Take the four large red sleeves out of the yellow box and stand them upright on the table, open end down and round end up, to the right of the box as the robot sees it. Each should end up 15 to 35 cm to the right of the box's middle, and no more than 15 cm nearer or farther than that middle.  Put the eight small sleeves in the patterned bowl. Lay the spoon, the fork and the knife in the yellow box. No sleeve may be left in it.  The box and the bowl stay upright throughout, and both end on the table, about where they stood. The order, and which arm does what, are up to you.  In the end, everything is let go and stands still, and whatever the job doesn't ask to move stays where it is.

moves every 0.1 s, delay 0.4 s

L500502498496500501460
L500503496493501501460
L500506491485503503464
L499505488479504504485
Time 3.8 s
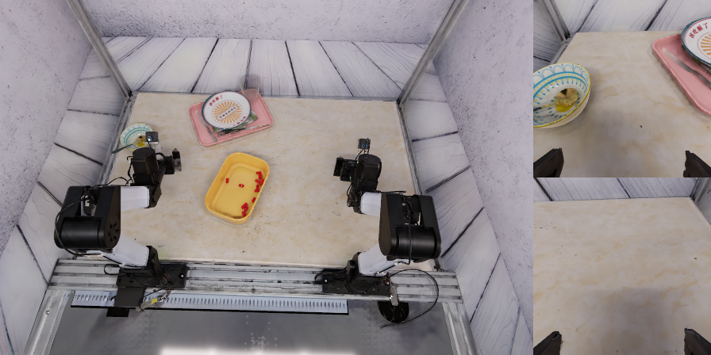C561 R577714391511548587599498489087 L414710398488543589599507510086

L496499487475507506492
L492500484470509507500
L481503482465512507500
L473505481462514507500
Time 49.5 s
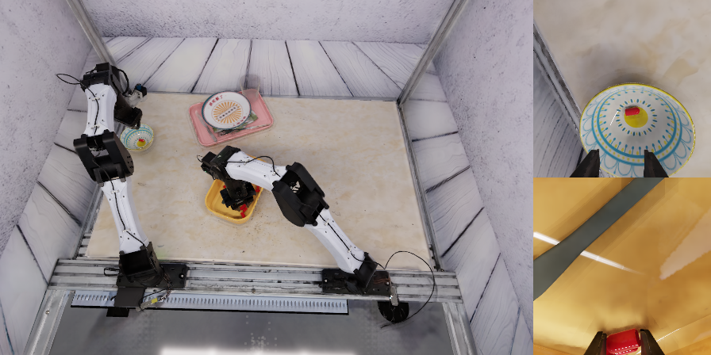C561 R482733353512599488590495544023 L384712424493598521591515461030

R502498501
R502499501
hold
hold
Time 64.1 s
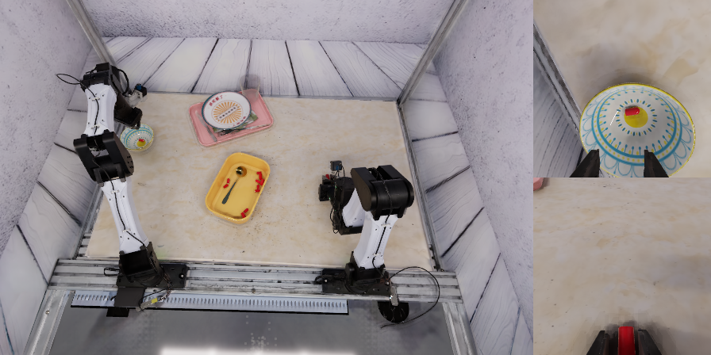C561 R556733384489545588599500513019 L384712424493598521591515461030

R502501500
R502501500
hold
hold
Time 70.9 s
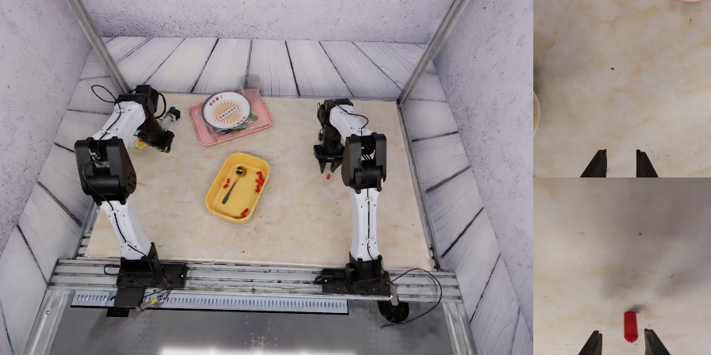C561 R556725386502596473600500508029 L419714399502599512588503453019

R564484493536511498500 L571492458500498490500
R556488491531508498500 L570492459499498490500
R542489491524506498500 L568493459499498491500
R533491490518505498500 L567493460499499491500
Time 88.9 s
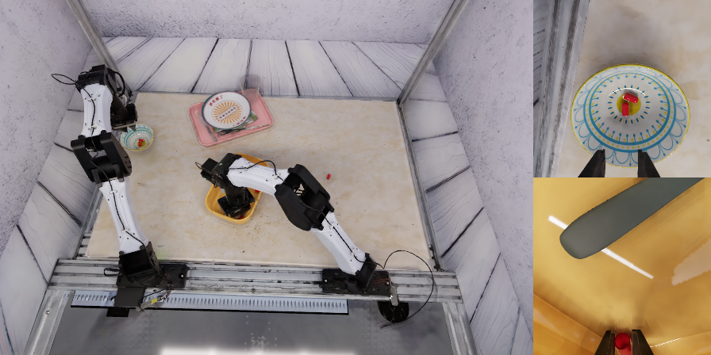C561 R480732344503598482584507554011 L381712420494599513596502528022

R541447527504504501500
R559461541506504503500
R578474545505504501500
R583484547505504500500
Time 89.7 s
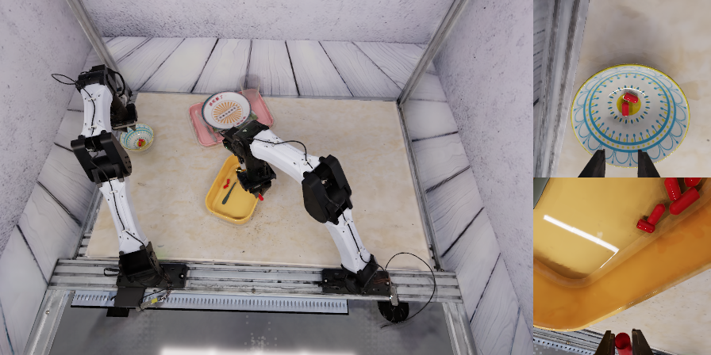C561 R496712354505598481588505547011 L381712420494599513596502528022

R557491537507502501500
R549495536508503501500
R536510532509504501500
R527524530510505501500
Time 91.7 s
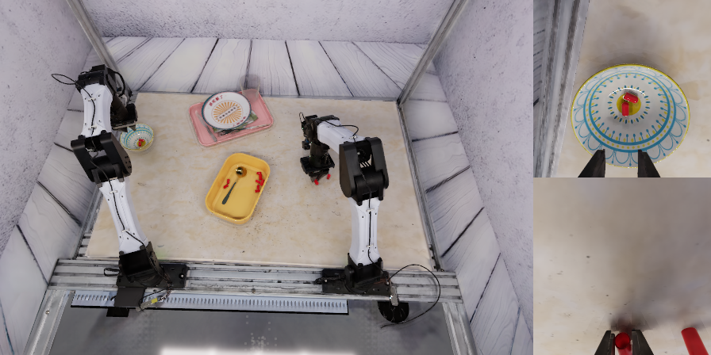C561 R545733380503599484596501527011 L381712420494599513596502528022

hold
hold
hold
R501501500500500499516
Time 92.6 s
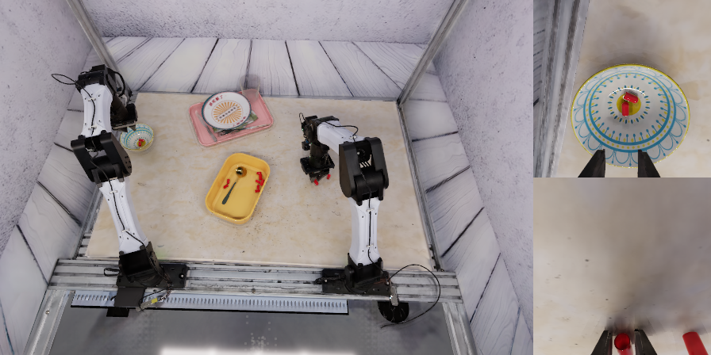C561 R545733380503599485596501527015 L381712420494599513596502528022

R501496504506500501500
R499492508512500503500
R496485517524500506500
R493477526533500509500
R492472529540500512500
R490468534545500514500
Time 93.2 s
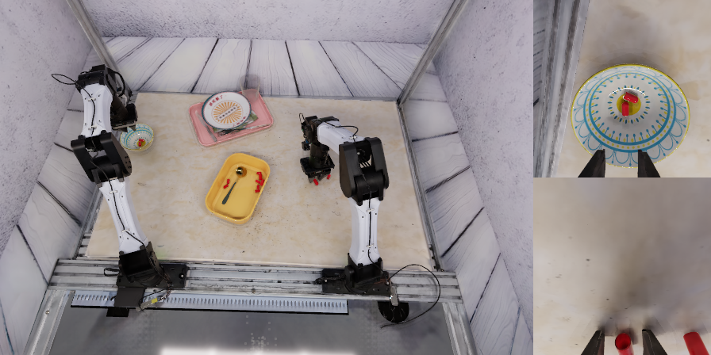C561 R545733380503599485596501527026 L381712420494599513596502528022

R490468533547500515500
R490468532548500515500
R490468530547500515500
R491464529546500515500
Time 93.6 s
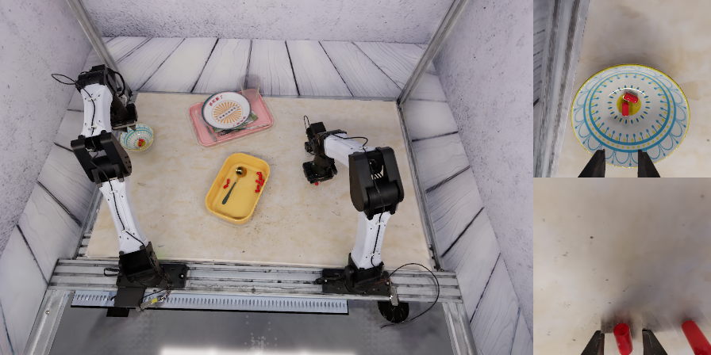C561 R546733379499600504596500527026 L381712420494599513596502528022

R491461530546500514500
R492458529545500514500
R492457527543500514500
R492455526542499513500
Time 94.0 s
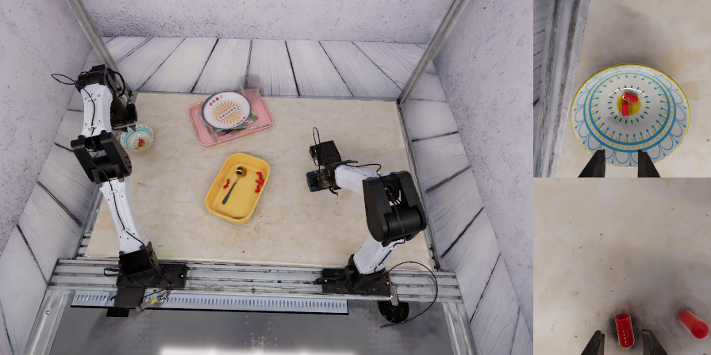C561 R546731377490592539596499527026 L381712420494599513596502528022

R493457524538499512500
R494460521535499511500
R495469518528499509500
R495474514523499508500
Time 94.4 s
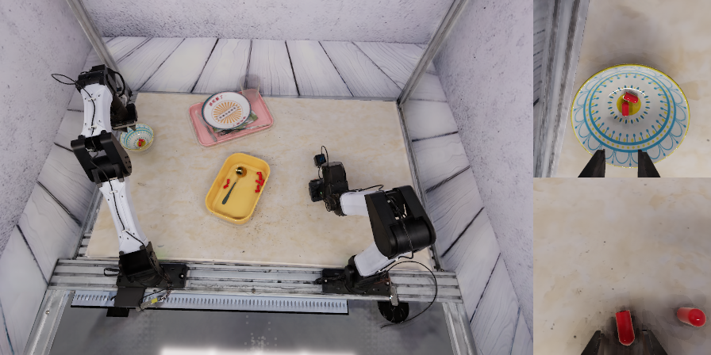C561 R546732376483573566597499526026 L381712420494599513596502528022

R494475514519499507500
R494477512517498506500
R495481512514498505500
R495486510511498504500
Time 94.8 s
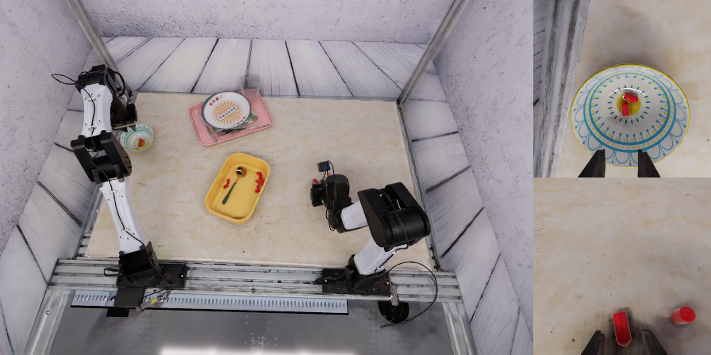C561 R547731376481557580597498525026 L381712420494599513596502528022

R495488511510499504500
R494490511510498504500
R495495509508498503500
R496501505504498502500
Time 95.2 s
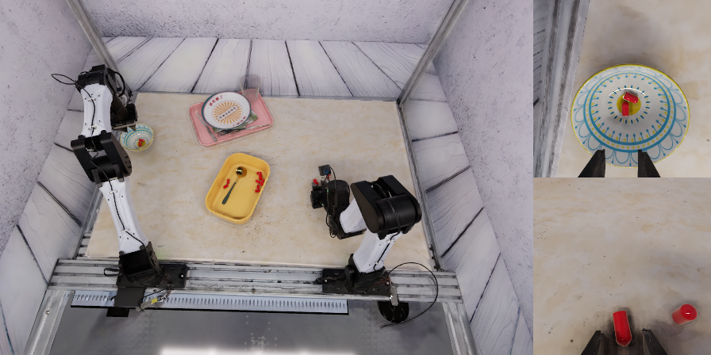C561 R547732376480552583597498525026 L381712420494599513596502528022

R497501503502499501500
R497501502
R498502501
R498501501
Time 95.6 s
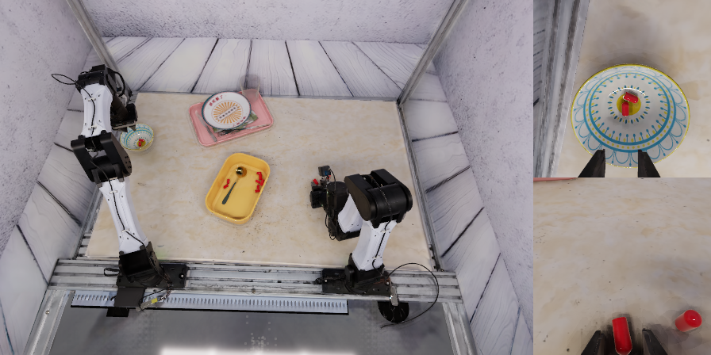C561 R547733378479548585597498525026 L381712420494599513596502528022

R498502500
R497502500
R498501500
R498502500
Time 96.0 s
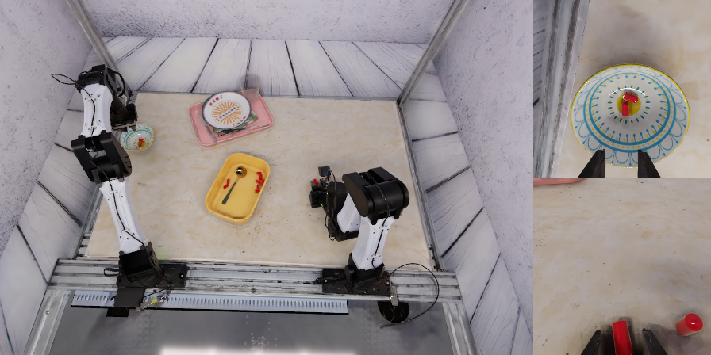C561 R546733378479546586597498525026 L381712420494599513596502528022

R499502500
R498501500
hold
hold
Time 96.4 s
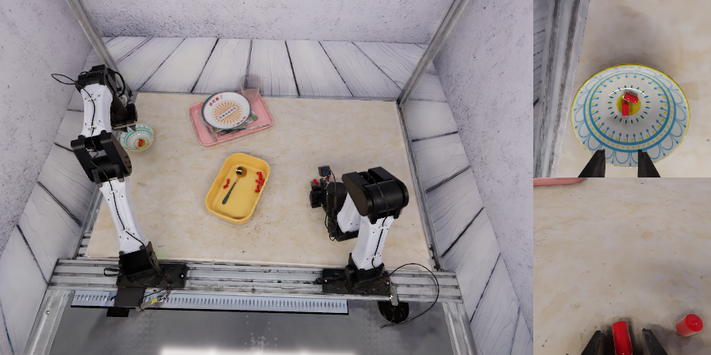C561 R546733378479546586597498525026 L381712420494599513596502528022

hold
R500501499499499500481
R500501499499499500481
R501501499500500500489
R503501499
R503501500
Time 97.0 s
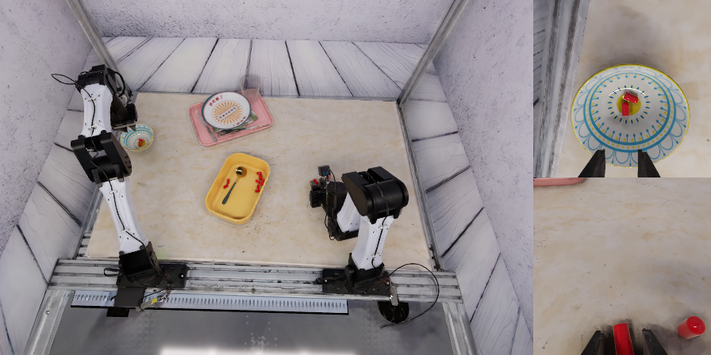C561 R546733379478546586597499525026 L381712420494599513596502528022

R503501500
R503501500
R503501500
R502501499
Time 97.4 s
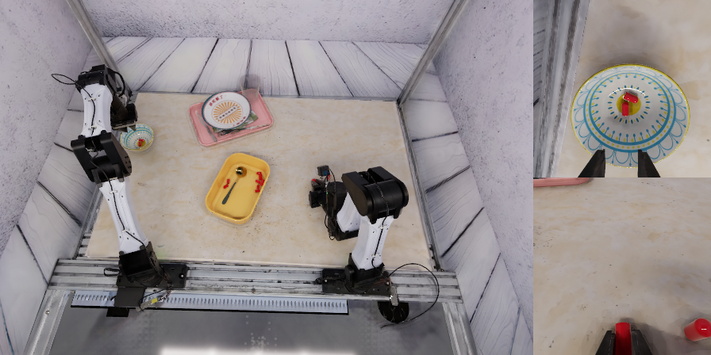C561 R545733378476546586596500527010 L381712420494599513596502528022

R502501499
R502501499
R502501499
R502501499
R502501499
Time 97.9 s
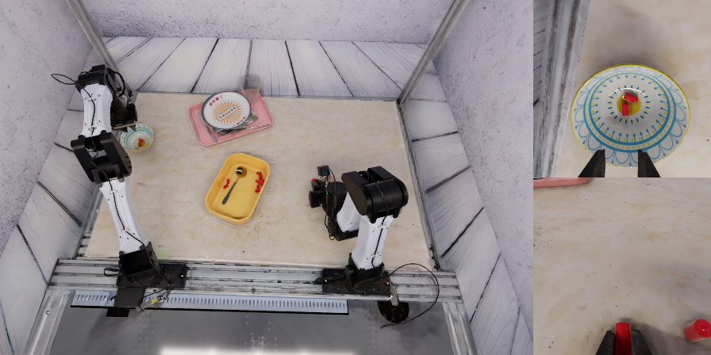C561 R545733378476545586596500527010 L381712420494599513596502528022

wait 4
R501505497495501499500
R502509495492501497500
R504516489484501495500
R505523483477500493500
R506522480473500492500
R506522477470500491500
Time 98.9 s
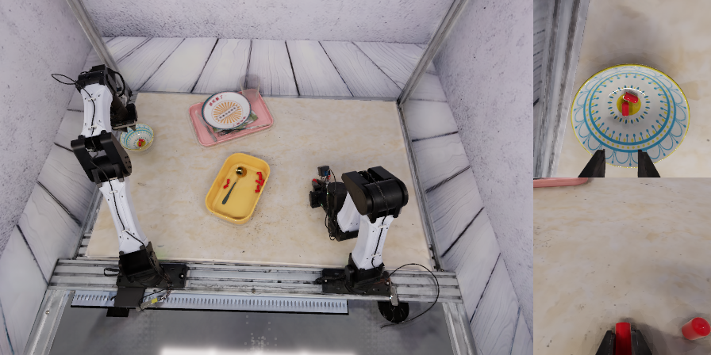C561 R546733378476546586596499527010 L381712420494599513596502528022

R507519475468500491500
R507517473467500490500
R507513472466500490500
R507510471465500490500
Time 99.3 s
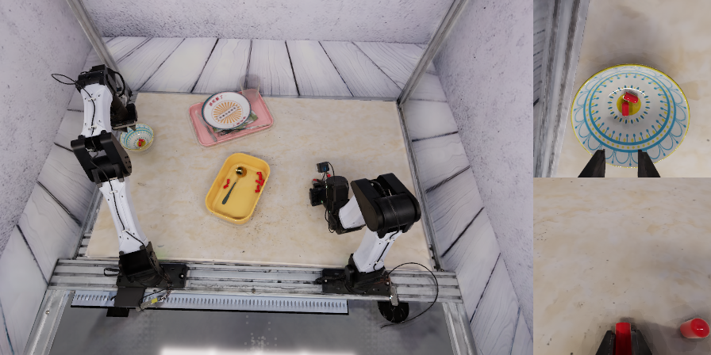C561 R546733378478556580596499527010 L381712420494599513596502528022

R507506470464500489500
R507501469463500489500
R506496470462500489500
R504491474463500490500
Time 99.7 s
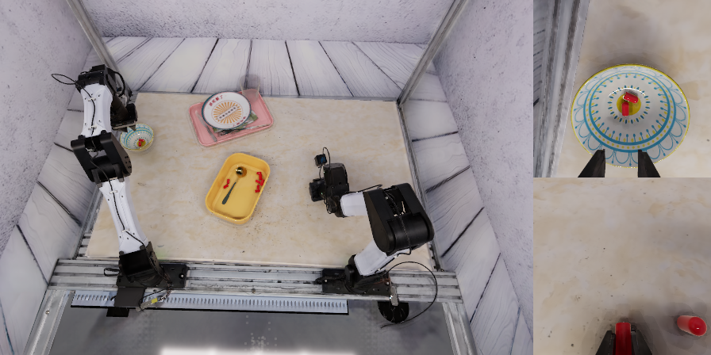C561 R546732377482574564596500527010 L381712420494599513596502528022

R502485478464500490500
R501479481465500491500
R499475487466500491500
R497473489466500491500
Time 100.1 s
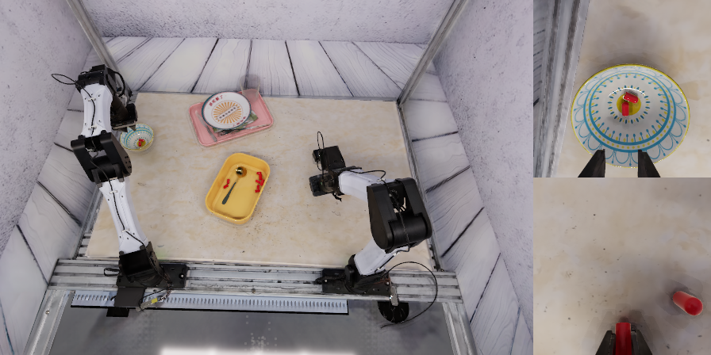C561 R549732373491593535596499526010 L381712420494599513596502528022

R495477494467500491500
R494479497469500492500
R492485500475500494500
R491487502480500495500
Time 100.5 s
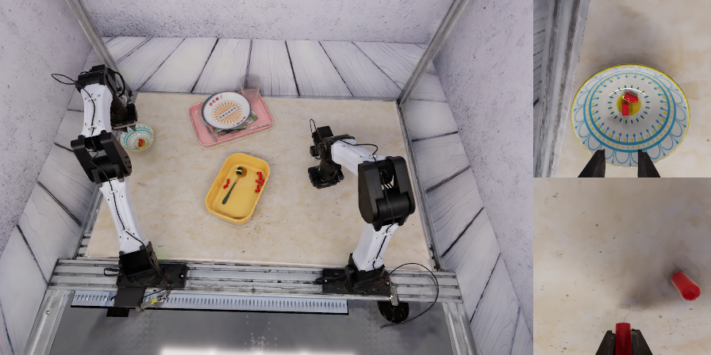C561 R549728372501600500596499527010 L381712420494599513596502528022

R490490503488500497500
R489493506494500499500
R489497505
R489501507501500501500
